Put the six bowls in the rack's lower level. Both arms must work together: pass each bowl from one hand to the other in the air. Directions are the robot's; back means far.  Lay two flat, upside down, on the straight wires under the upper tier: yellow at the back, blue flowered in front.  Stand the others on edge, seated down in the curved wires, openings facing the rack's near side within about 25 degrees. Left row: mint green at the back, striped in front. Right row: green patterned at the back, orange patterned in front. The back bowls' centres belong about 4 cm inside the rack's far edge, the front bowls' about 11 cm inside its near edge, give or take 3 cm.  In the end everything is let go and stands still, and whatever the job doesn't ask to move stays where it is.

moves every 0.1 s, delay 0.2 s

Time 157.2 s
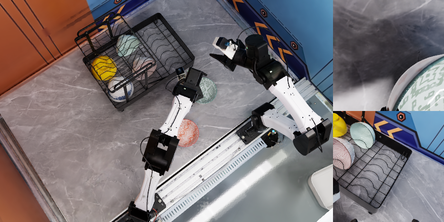C574 R540783397428546552546477586042 L521841372514594531592475531005

L498501496
L498501496
L498501496
L498501496
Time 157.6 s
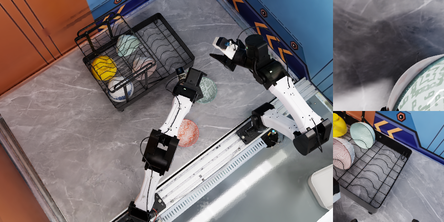C574 R540783397428546552546477586042 L522841372515594532592475531005

L498501496
L498501496
L498501496
L498501496
L498501496
L497496494497500501496
L497492491495500501496
L496478496499500502496
L496465503504500503496
L493455510513499505496
L491446517522498506496
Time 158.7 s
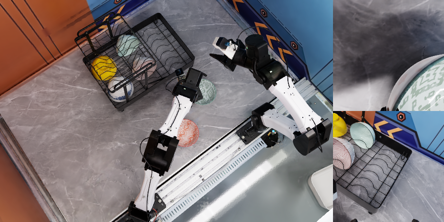C574 R540783397428546552546477586042 L520840369513595528592478532005

L489442517529498507496
L490438517533499507496
L491438519536499507496
L491439522538499507496
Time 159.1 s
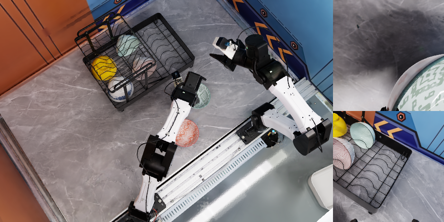C574 R540783397428546552546477586042 L513836364500595532594489533005

R501505497496505498500 L491439523539499507496
R503509495491509495500 L491438523540498507496
R496510484486512491500 L491435524541498507496
R492509477484513488500 L491431523541498507496
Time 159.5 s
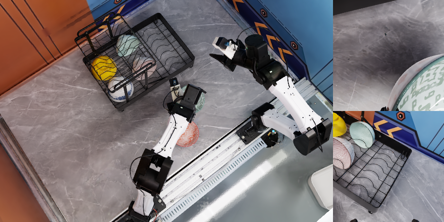C574 R540784396429548552547478585042 L506829358487585551595497530005

R488509470483513487500 L491430523541497506496
R490510470483515487500 L492430522540497505496
R497512478486515488500 L496434523536497502496
R498512477488515488500 L496435521535497502496
